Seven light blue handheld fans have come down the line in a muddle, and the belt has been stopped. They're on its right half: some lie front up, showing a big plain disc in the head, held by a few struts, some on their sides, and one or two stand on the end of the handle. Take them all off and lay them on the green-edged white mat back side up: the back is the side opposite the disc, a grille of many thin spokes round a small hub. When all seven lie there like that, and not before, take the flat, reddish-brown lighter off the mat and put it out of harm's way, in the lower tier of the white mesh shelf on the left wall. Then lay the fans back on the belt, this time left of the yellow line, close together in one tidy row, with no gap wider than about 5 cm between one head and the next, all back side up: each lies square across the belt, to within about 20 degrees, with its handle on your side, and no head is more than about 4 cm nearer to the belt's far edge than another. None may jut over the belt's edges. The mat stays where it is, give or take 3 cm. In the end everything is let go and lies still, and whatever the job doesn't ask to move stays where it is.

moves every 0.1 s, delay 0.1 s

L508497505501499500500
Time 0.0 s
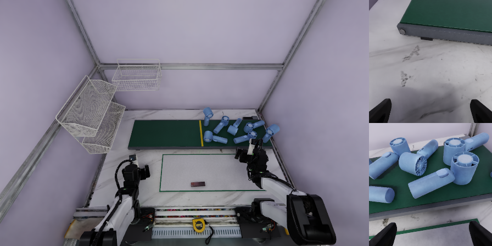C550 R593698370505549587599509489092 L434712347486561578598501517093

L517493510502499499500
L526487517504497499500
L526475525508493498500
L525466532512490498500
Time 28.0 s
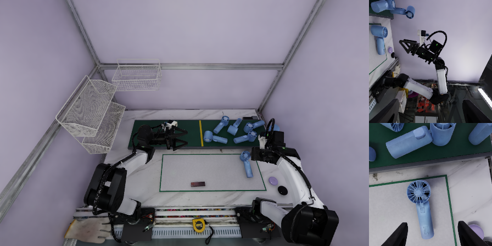C550 R603685355507590543599499486066 L505648356600496502496400508073

R521486517498523500506
R522485519500523499507
R523484521500524499506
R521485518500521499500
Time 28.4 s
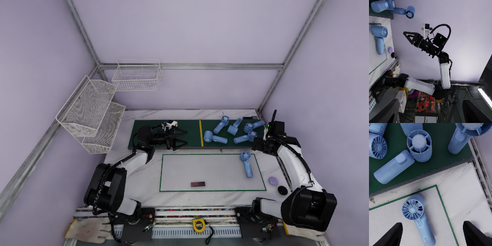C550 R609681363515590541594499466078 L505648356600496502496400508073

R522484521501522499500
R524484521501524499500
R521485519501521499500
R523485520501522498500
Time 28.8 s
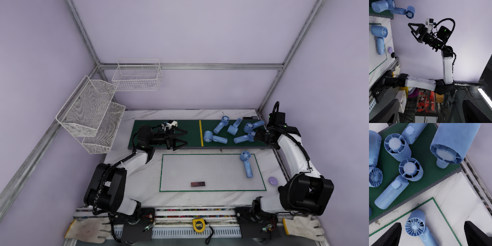C550 R614675372523589540586501450079 L505648356600496502496400508073

R523485519500523498500
R521486517500521498500
R521488515500520498500
R519491510499519498500
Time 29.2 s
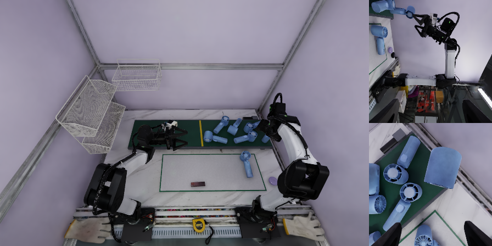C550 R620671381530588538576502435079 L505648356600496502496400508073

R519490511499518498500
R517492509498516498500
R514495503498513498500
R512499500498511498500
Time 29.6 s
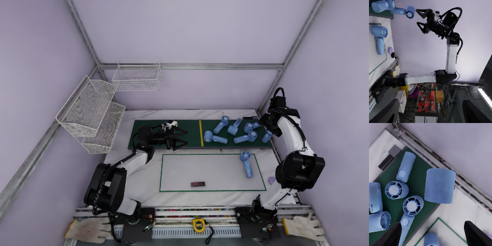C550 R624668387535587535567503426079 L505648356600496502496400508073

R511502499497510498500
R512502501498509498500
R512502502498508498500
R512502501498508498500
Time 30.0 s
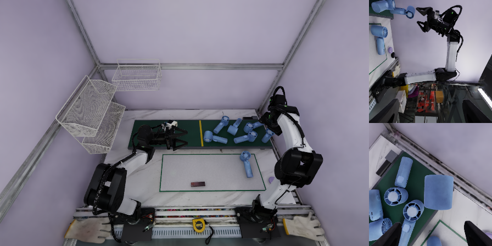C550 R626668389537587533562503422079 L505648356600496502496400508073

R512501503498508498500
R510501501498507498500
R508501498498505498500
R506501496498504498500
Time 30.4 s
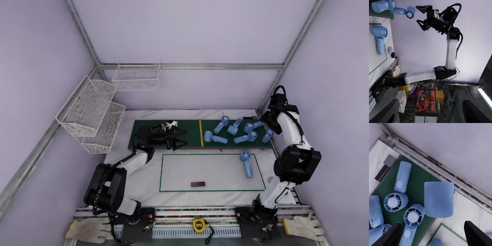C550 R628669391538587531560503420079 L505648356600496502496400508073

R505500495498504498500
R505500496498504498500
R505500496498504498500
R504500496498503498500
R503500498
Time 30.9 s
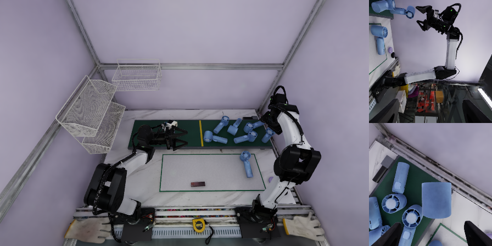C550 R628669390539587530558502418079 L505648356600496502496400508073

R502500499
hold
hold
hold
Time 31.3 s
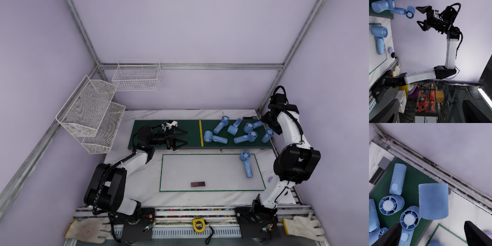C550 R629669390541587528556500417079 L505648356600496502496400508073

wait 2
R504508503 L500503500503501501500
R509516505 L499506500506501503500
R515528509 L498510499510501506500
R518538512 L497513498512502508500
R515537513 L497511497514503509500
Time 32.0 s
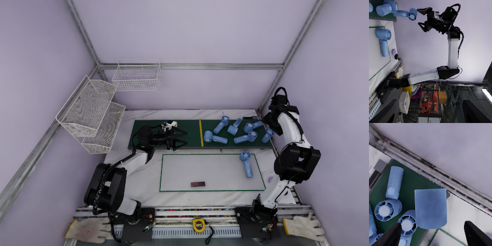C550 R632673390542587527554500416079 L504651357600499503499400505073

R511530514501497500500 L496506495517504508500
R505517512503496500500 L496505493518505508500
R501509510503496501500 L496506492517505509500
R499506507502497501500 L496507491517506509500
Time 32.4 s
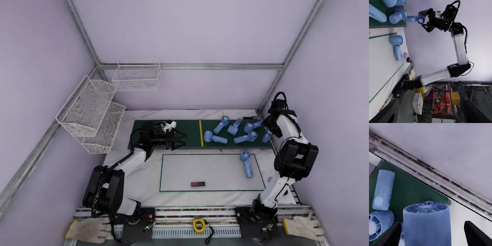C550 R637681392543587526554498416079 L503656358600508503508401493073

R498506505501497501500 L496507490517506509500
R497506504501497501500 L495509490518507509495
R497506503501497502500 L495511490518507508495
R497506503500497502500 L494511491518508508495
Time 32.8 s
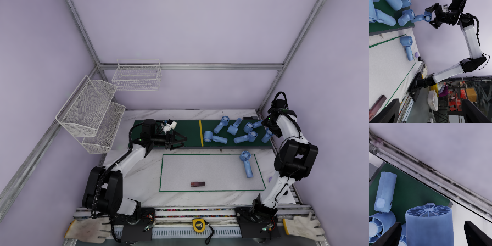C550 R637681393543586527554500416079 L502659357599517501517404477071

R497506502500497502500 L494514492517509508500
R497506501500497501460 L495515493517511507500
R498505501500498501460 L495516492516512506500
R499502501500499500478 L495515490515513505500
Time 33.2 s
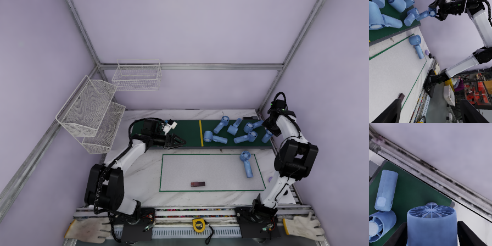C550 R636682394541587528556500417057 L501664357597525498523411460068

R499500501500500501487 L495513489515514504500
R499500500500500501487 L495510489515515503500
R499500500500500501487 L495509489514515502500
R500488500 L495509488513516501500
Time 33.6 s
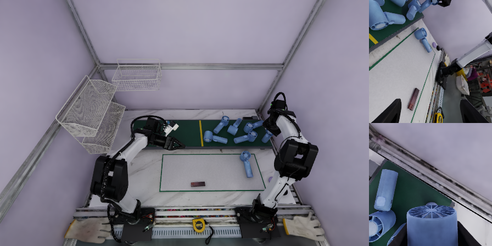C550 R636682394541587528556500417052 L500670357594532492523420445068

R500476500 L495509488512516500500
R497462498501498500490 L495507487510516500500
R494450496503497498490 L496505487509515499500
R493446493504496498490 L496503487508514499500
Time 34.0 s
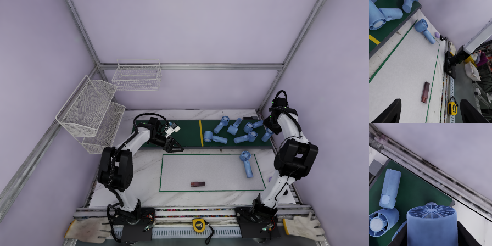C550 R636679395539588528557501418052 L498675357591537483517429432068

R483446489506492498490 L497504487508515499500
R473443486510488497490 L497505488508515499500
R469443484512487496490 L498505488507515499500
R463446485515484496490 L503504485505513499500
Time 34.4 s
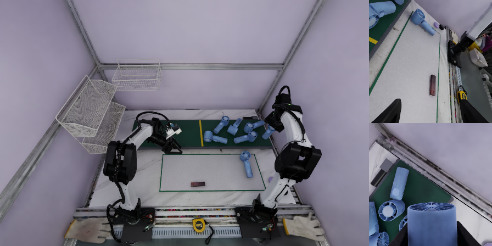C550 R632669392536587533563504422047 L497679356588541476508437422068

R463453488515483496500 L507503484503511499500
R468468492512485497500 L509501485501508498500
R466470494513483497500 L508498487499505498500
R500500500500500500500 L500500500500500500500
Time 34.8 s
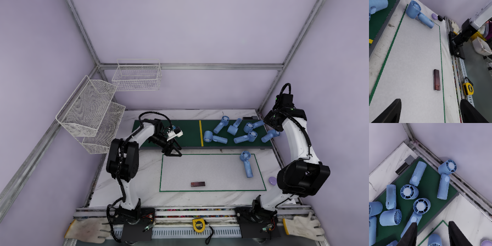C550 R621658387531581549574511434039 L498682355585545472502444417068

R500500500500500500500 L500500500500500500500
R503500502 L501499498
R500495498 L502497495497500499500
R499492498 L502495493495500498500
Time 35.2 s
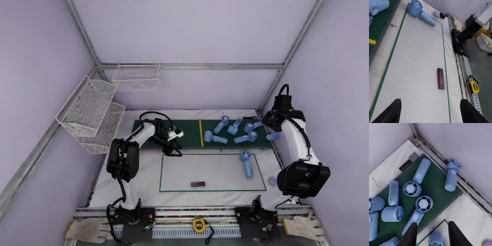C550 R620659388529582549576511436039 L498683356584547473502448415068

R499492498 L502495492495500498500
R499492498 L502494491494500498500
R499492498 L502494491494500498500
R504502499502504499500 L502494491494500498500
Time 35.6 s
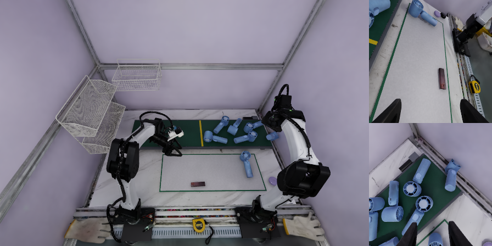C550 R620659388529582549576511436039 L498683356584548473502448414068

R510512499503508499500 L502495492495500498500
R517525500504513500516 L502495494496500498500
R522530502505516500516 L502495496497500498500
R523522505507515499509 L502496498
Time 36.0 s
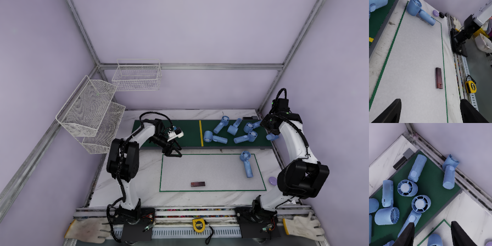C550 R621667387531583546572511432050 L497683355584547472502445417068

R525521508508516498509 L502497500
R525525509508517498509 L501498501
R524526508507516498505
R524529508506515498500
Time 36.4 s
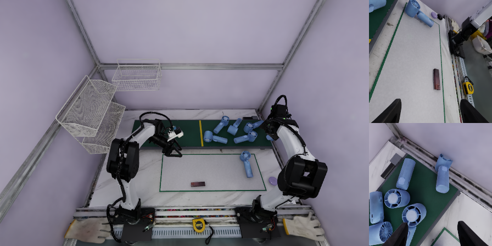C550 R627676387537581545562514423063 L498682354584545471502443418068

R523527508505514498500
R522524508505513498500
R519520507504512498500
R516514505503510498500
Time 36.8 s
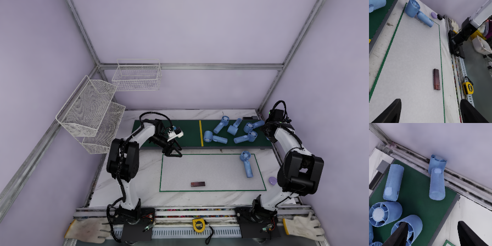C550 R631684388542580543553517417063 L498682354584545471502443418068

R514512505503508498500
R513512504502506498500
R513513503501505499500
R512514502500505499500
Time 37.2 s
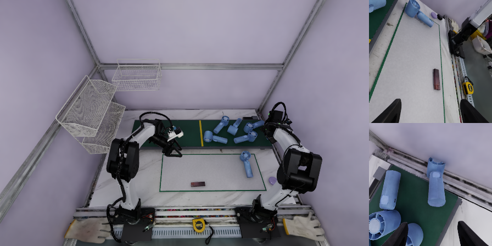C550 R634687390544579543549519415063 L498682354584545471502443418068

R512513502500505499500
R510513502500504499500
R510513502500504498500
R509510501500503498500
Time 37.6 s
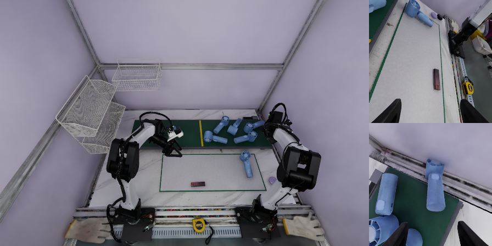C550 R635690391545579542547519414063 L498682354584545471502443418068

R508508500499503498500
R507506500499503499500
R507506499499503499500
R507505499499503499500
